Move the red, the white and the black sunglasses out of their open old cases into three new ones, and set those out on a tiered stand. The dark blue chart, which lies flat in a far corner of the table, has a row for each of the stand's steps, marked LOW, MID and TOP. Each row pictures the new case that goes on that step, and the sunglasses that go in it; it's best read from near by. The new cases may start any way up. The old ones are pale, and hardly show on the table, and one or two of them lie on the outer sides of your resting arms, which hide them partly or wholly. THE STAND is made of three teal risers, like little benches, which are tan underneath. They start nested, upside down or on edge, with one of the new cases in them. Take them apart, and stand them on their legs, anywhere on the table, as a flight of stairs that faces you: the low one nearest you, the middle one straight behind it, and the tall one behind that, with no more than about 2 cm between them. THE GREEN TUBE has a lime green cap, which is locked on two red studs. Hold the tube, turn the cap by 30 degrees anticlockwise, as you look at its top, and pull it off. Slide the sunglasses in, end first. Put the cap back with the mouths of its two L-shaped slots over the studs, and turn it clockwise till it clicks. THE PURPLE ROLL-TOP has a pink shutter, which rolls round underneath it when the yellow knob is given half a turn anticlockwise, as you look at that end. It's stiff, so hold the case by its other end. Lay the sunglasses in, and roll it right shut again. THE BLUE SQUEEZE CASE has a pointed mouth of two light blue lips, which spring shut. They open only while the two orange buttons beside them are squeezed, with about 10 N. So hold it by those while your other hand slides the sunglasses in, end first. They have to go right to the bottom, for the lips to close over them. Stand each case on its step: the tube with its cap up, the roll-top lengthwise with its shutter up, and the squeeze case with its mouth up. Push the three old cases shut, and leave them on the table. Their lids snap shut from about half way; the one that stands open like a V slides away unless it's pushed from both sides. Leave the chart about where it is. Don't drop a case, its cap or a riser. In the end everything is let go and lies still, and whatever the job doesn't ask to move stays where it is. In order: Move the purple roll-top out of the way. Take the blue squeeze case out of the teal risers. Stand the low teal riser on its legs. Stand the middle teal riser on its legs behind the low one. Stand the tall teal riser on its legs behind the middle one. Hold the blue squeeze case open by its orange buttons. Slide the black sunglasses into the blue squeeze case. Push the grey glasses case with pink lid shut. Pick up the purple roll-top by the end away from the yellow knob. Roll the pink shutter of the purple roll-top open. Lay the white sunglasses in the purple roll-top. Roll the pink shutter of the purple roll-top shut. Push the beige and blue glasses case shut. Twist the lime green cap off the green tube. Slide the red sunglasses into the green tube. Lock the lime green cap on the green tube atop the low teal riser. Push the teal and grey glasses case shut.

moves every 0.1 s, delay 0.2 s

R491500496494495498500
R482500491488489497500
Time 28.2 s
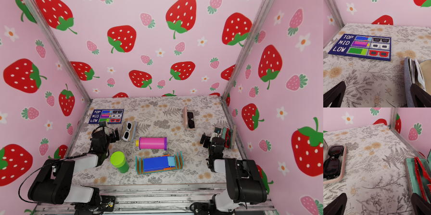C550 R579710365521541589597502476097 L413704369486540591599501515097

R466487490485480494500
R453473493485472492500
R441467493484466490500
R436472489482462489500
R433480484479461488500
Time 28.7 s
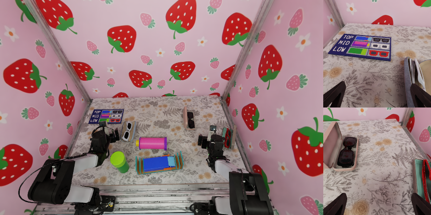C550 R568702363506550586600493497097 L413704369486540591599501515097

R434484481477460487500
R435485480478460487500
R436484479479460487500
R437490478478460487500
R438494477477460487500
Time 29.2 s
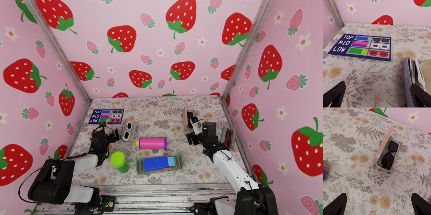C550 R542688361477567571587481546097 L413704369486540591599501515097

R439497476478460487500
R440497475479461487500
R440502476479461487500
R440505477480461488500
R443514481482464489500
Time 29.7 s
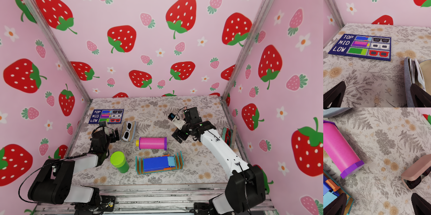C550 R514683358462585536546484587097 L413704369486540591599501515097

R447520483484467490500
R455529484486473492500
R462535486488477494500
R471542488490483496500
R474545492493487498500
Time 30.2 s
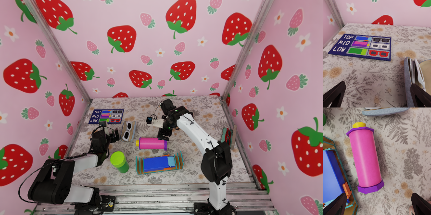C550 R495691356464593511513493599097 L413704369486540591599501515097

R482542492494491499500
R488538492495494500500
R493526492496496500500
R494515494497497501500
R493507495498498502500
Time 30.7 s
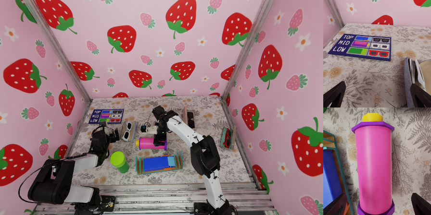C550 R490707354468595502502499600097 L413704369486540591599501515097

R494505494497498502500
R495506493497498501500
R496505492496498501500
R496505493497498501500
R498505494497499500500
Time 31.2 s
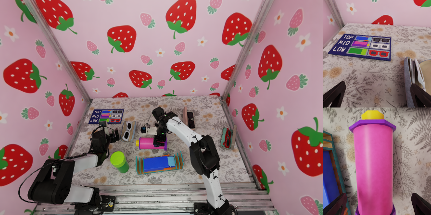C550 R489707354467594502501498600097 L413704369486540591599501515097

R500504496
R501503498
R501501499
hold
hold
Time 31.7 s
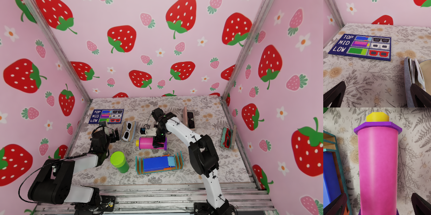C550 R488709353467594500501500600097 L413704369486540591599501515097

hold
hold
hold
hold
R500498501
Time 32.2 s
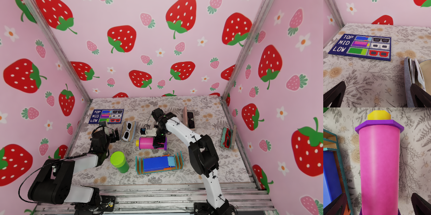C550 R488710353467594499500502600097 L413704369486540591599501515097

R496506503
R492513504502500501500
R491517504
R491518503
R493517503
R493516503
R494515503
R495514503
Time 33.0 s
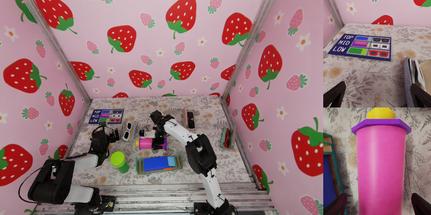C550 R486715353467594499499501600097 L413704369486540591599501515097

R495512503
R496512502501501500500
R497512501
R498513500500501499500
R499511500
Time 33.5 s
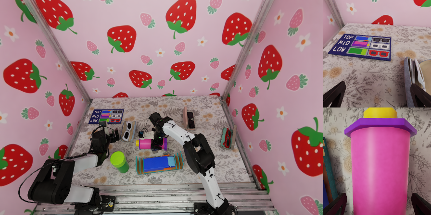C550 R484719353466594499499501600097 L413704369486540591599501515097

R499508500
R500505501
R500504501
R501504501
R501504501
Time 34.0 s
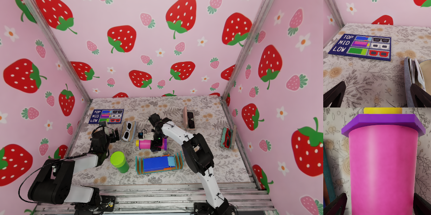C550 R484721353467594499499501600097 L413704369486540591599501515097

R501503501
R500501502
hold
hold
hold
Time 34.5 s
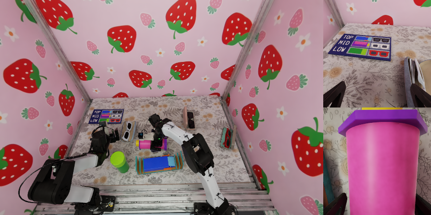C550 R484721353467594499500501600097 L413704369486540591599501515097

hold
hold
R501500500500500500460
R500500500500499500460
R500500500500499500460
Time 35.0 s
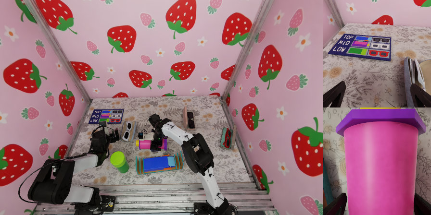C550 R484721353467594500500500600078 L413704369486540591599501515097

R500500499499499500460
R500500499499500500460
R500500499499500500460
R503490496498500499490 L502498498497501501500
R505480493496500498490 L503495496493502501500
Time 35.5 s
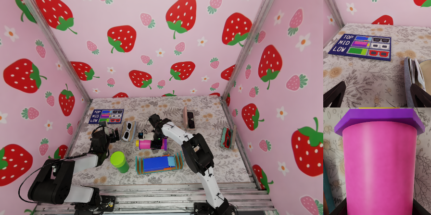C550 R484721353467594500500500600074 L413704369486540591599501515097

R504464494497500498490 L509487497491504502500
R503451497 L514476502492506503500
R505447503501502501490 L529473506489512505500
R510448504501503501490 L540478504484516508500
R526448509502508502490 L556485500478523511500
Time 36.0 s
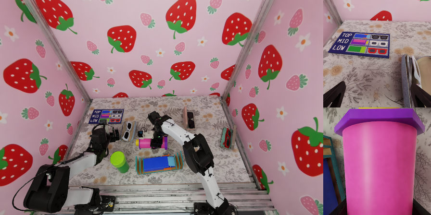C550 R485712352470595496500504600074 L418699370490549587600505509097

R539445515503512502490 L565490495474527513500
R559444521504519503490 L570500485471530515500
R570441523506523504490 L570510476469532517500
R577446518507525504490 L567515464469532519500
R581456510506526503490 L563514458470533519500
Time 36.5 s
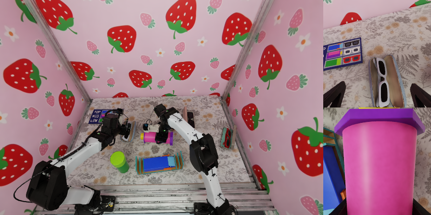C550 R499701358470595500515505599074 L443691372509567574596515475097

R582470502505526502490 L558512451472533519500
R581479499506527502490 L554510446473533519500
R577488495507526502490 L548510439474533520500
R573492495509526502490 L544510435474533521500
R562500494511523501490 L538511430475533521500
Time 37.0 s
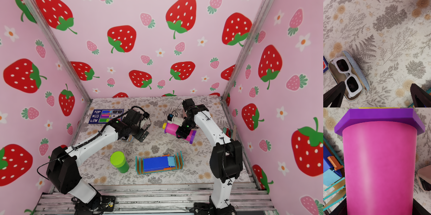C550 R533695359472595510549505587074 L471693358519588543571518432097

R553507495511520501490 L533511428476533521500
R540515497511516501490 L527515430479531519500
R531520501511513500490 L524518434482529517500
R521522502509509500490 L513524445485523515500
R514521502507506500490 L506527455487517513500
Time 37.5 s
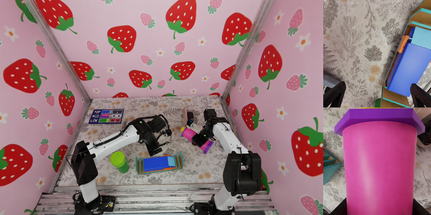C550 R554708350476596516570505572074 L491698332509599512530509405097

R509507507508504500490 L499529470490511510500
R506496511509503500490 L495532479492507508500
R505489513509503500490 L493525486494504506500
R504488511508503500490 L496515491496503504500
R504489508506502500490 L499506495497502501500
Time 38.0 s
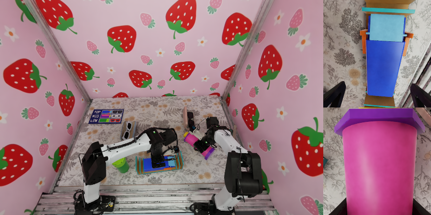C550 R556714350476595519571504570074 L492708323500600502517502402097

R504489506506502500490 L499503495497502501500
R504489505505502500490 L498503494497501502500
R503491504504501500490 L496503494497501502500
R501495503 L496503494497501503500
L496503495498501503500
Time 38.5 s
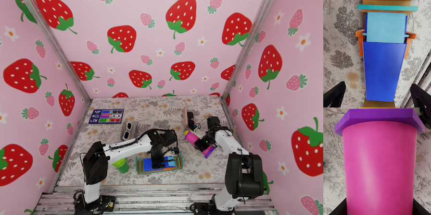C550 R557712351477594524573501569074 L493709323502600502516502401097

L497502496498501502500
L498501498
hold
hold
hold
